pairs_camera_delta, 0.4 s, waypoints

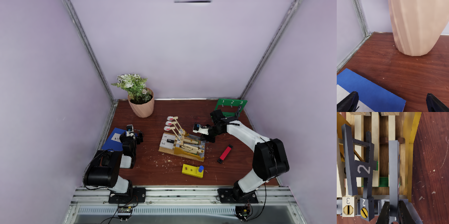R 219 171 876, -45 49 75, 23 -75 62, 10. L -247 139 917, -18 -54 82, 98 -8 16, 86. Camera 884, -1 -64 -77

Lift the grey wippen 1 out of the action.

R: position x=-7 y=-12 z=-13 rotation rx=+0.5 ry=-2.2 rz=+2.2 grip=-10 | L: position x=+0 y=+0 z=+0 rotation rx=+0.0 ry=+0.0 rz=-0.1
